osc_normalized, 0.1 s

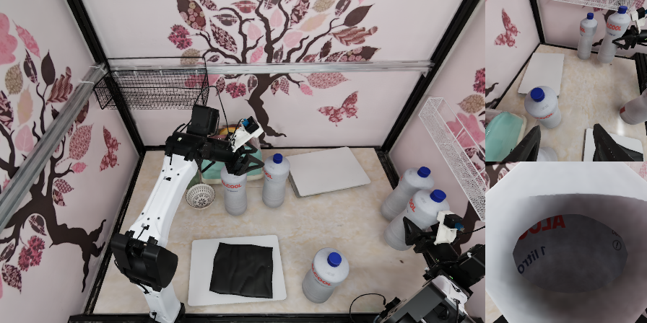R 257 -431 193, 99 10 -12, 9 -99 -5, 76. L 366 58 369, 24 -83 -50, -96 -28 1, 53. Camera -128 87 918, 66 1 -75, -1 -100 -2

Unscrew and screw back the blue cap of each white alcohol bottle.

[-0.001, -0.029, -0.010, 0.000, 0.000, -0.030, 0.23, 0.000, 0.000, 0.000, 0.000, 0.000, 0.000, -0.13]
